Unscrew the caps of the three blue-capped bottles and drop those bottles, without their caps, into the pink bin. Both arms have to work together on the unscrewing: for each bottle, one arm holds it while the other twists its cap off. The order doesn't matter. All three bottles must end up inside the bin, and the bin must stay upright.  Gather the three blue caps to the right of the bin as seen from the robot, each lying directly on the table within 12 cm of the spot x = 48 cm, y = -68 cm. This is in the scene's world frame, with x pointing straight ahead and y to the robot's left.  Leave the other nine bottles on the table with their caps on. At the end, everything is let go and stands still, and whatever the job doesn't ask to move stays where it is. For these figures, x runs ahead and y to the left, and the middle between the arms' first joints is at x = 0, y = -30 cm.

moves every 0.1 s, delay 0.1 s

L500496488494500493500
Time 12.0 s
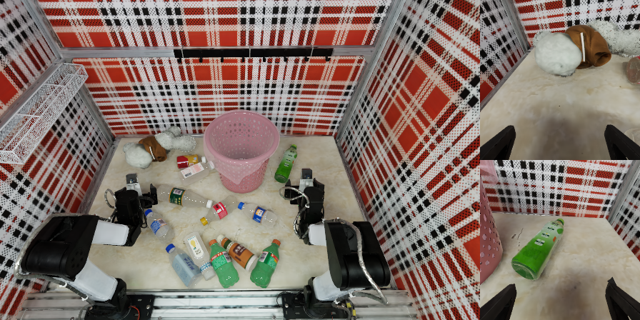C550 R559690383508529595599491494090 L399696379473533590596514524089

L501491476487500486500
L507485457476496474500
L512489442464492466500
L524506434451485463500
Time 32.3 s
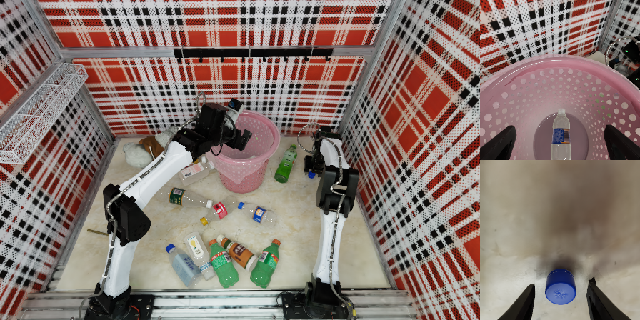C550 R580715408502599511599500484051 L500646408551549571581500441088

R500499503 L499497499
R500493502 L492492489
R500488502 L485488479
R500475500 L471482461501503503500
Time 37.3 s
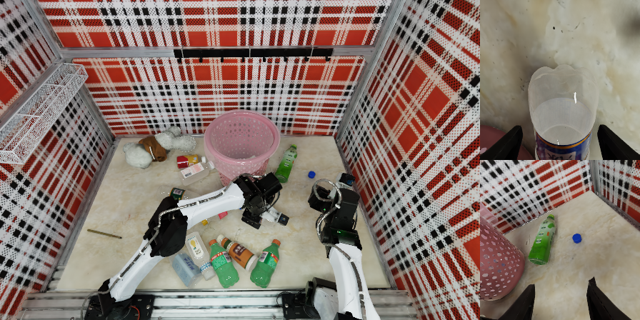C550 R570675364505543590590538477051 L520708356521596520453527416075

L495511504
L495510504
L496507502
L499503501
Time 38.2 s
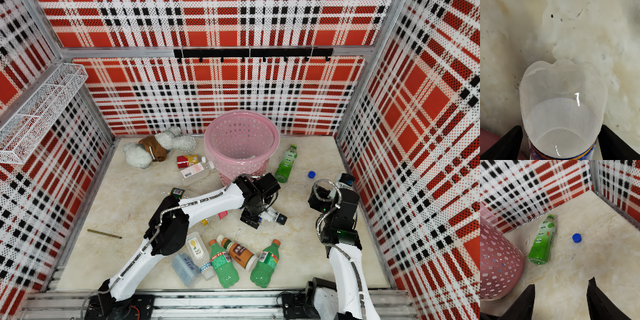C550 R570675364505544590590538477051 L518711358520596519453526416075

R500500501500500500520 L500499499500500500460
R500500500500500500511 L500499499500500500460
R500500501 L500499499500500500460
L500499499500500500460
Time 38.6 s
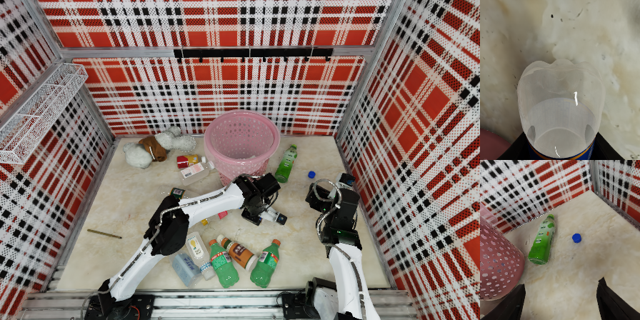C550 R570675364505544590590538477072 L518711358520596519453526416050

L500499499500500500460
L499487496
L498474493
L495448487500498500490
L492423482500495499490
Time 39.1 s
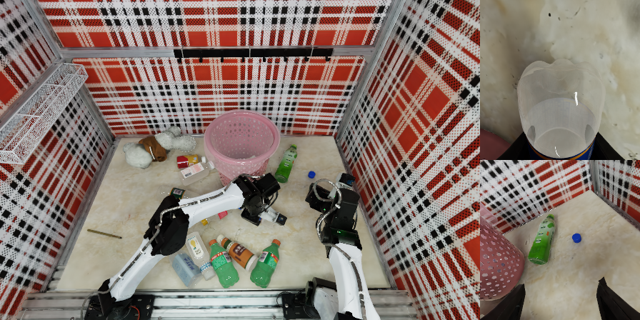C550 R570675364505544590590538477072 L517711357517597517453524415050

L483416476498478496490
L471421470495462495490
L458439468492448495490
L453458470489441496490
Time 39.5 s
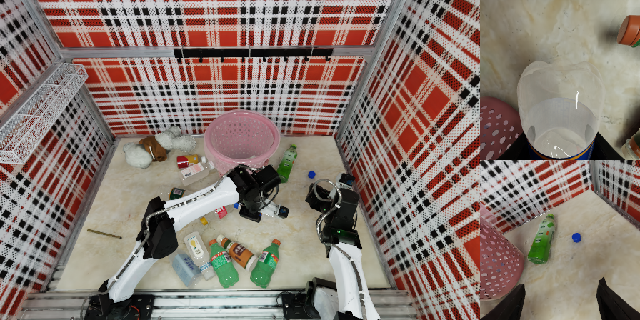C550 R570675364505544590590538477072 L513689349519597518477522405050

R495498499501499501500 L451473476489437497490
R490497497502497502500 L454476480490435497490
R466494489504490505500 L454475487492435496490
R442492482507484509500 L452473492494434495490
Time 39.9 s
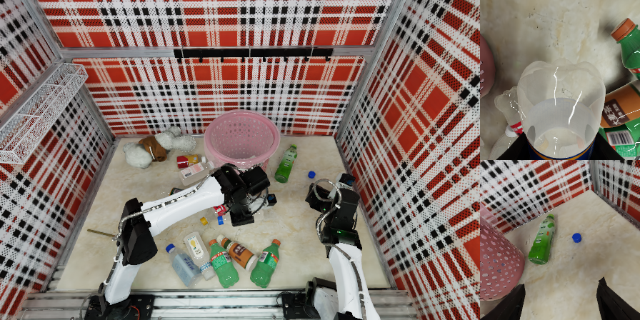C550 R569674363503542591590539479072 L500685341510599513534509406050

R421492476508478513500 L450474496496434495490
R417495474507477516500 L448476501496433496490
R419498475504477517500 L447478505497433497490
R421498477503478517500 L447481506497433498490
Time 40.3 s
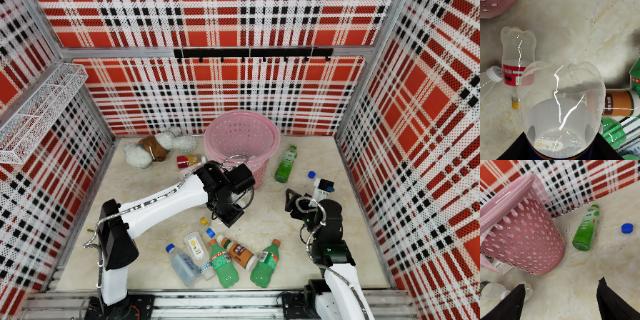C550 R540671355470532590585551511072 L486680340506599512583502444050

R424493481504480518500 L445483506497433498490
R424492483504481519500 L444483507498434499490
R425491486503481520500 L444483507498434499490
R424488488503481521500 L445484507499435500490
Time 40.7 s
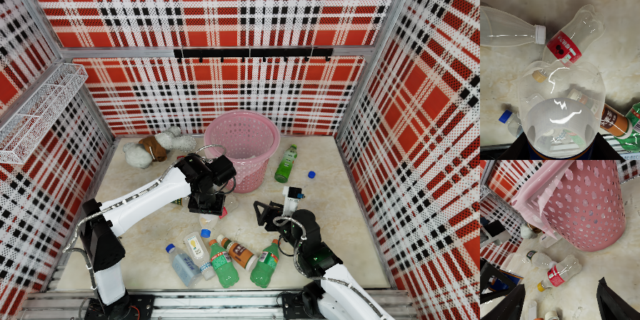C550 R512673346440527576570564532072 L472678344501600509600499504050

R423483490503480523500 L444486506499435501490
R421478489503478525500 L444487506499436501490
R421474489503477526500 L446487505499438502490
R419463489504476528500 L447486504499440502490
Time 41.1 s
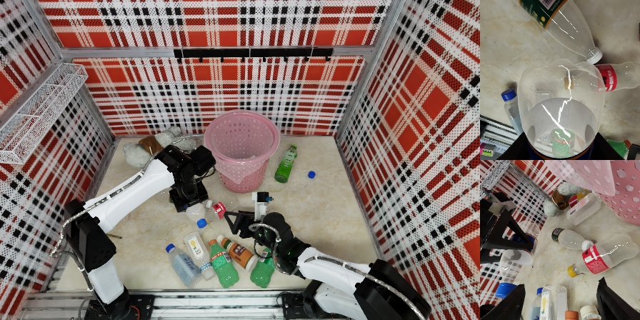C550 R487681342422524558553575540072 L456677349497600506578499563050

R434457491505480526500 L458487499500452503490
R451459492505484522500 L467488496500463503490
R474465493505491516500 L479489492500477503490
R486474495504494511500 L484490492500487503490
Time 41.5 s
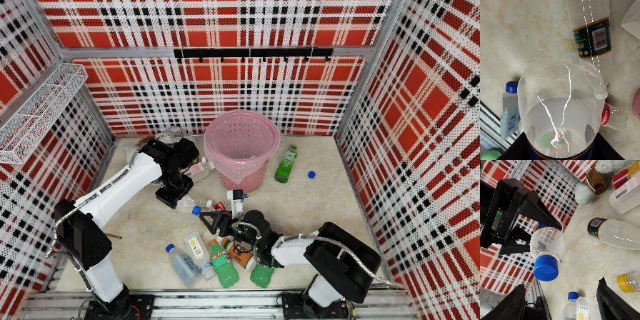C550 R470675340410509544531583547072 L448676351495600503547500588050

R493482496503497507500 L487490492500493503490
R495488498503498505500 L488491492500495503490
R496491499502499503500 L488490492500496503490
R496493499502499502500 L488490492500497503490
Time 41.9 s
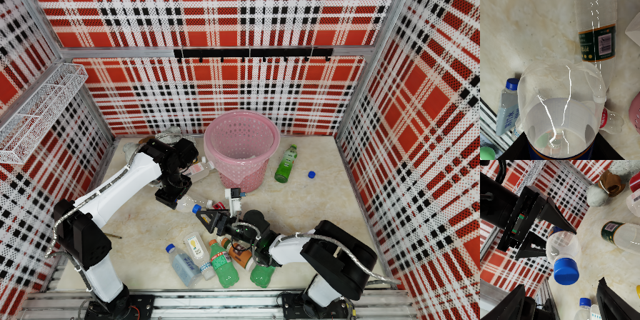C550 R469673340409504542526583549072 L447675351494600503543500590050

R497493499 L489491494500498503490
R497495499 L492494496
R499497499 L496498499
L499499501
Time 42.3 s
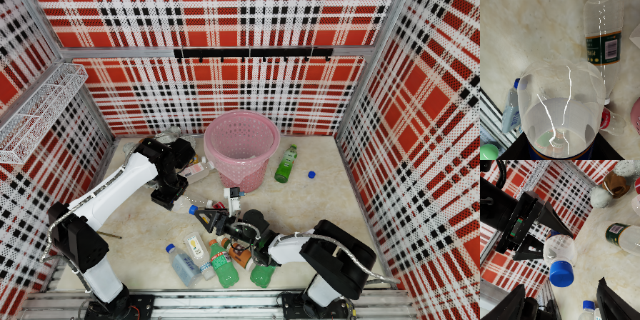C550 R468671339409502542524583550072 L445673348492600502541502591050

L500499502
L501499502
L501499502
L502499502
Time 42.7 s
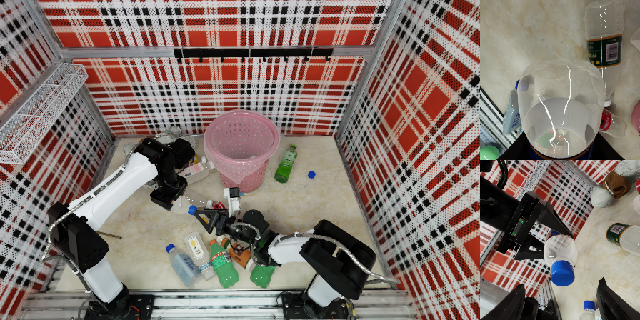C550 R468671339409502541524583550072 L444673348491600502541502591050

L502499502
L502500502
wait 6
R494501503
R489501505
R483501507
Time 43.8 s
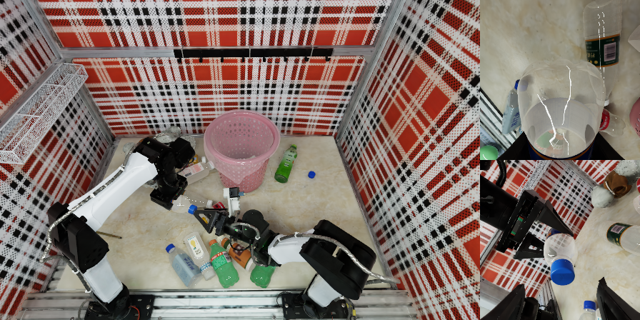C550 R467669339409501541523583551072 L444673349491600503541501591050

R480506509
R484509509
R489508508
R496508506
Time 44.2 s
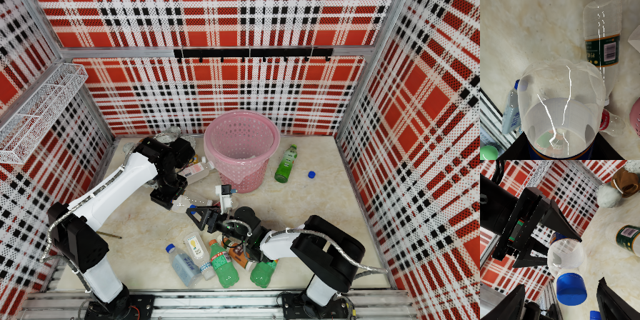C550 R461669341408500540523583551072 L444673349491600503541501591050

R498507505
R499508504
R499508504
R499508504
R499508504
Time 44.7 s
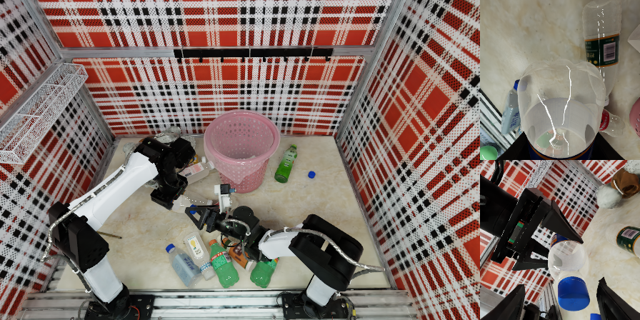C550 R461669341408500540523583551072 L445673349491600503541501591050

R499507503
R500504502
hold
hold
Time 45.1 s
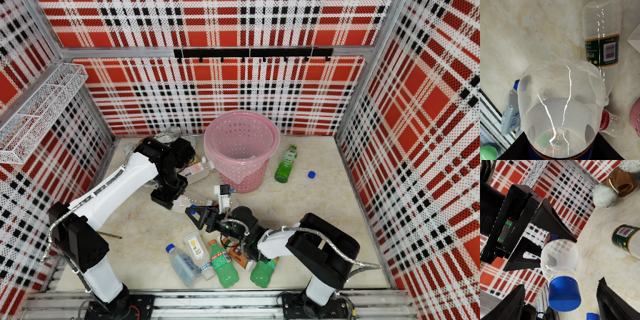C550 R461671342409502541525583550072 L445673349491600503541501591050

hold
R500499500500500501460
R500499500500500501460
R500499500500500501460
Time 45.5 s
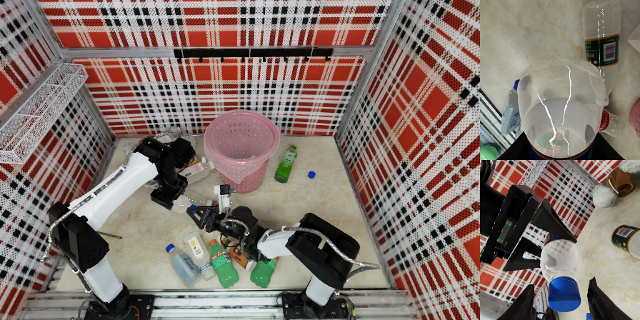C550 R461672342409503541525583550032 L445673349491600503541501591050

R500498499500500501467
R500497499500500501470
R500497499500500501470
R500497499500500501470
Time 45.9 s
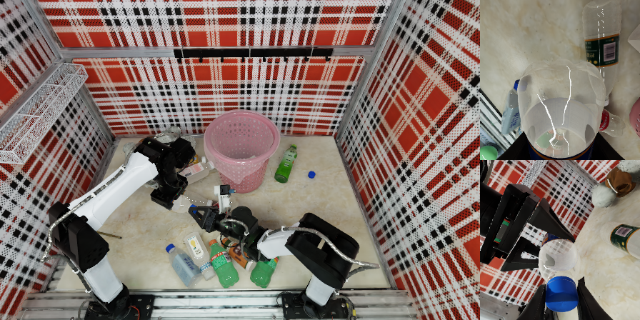C550 R461672342409503541525583550030 L445673349491600503541501591050

R500497499522500491490
R500497499543500481490
R500498499561500473490
R500498499571500468490
R501498498575499466490
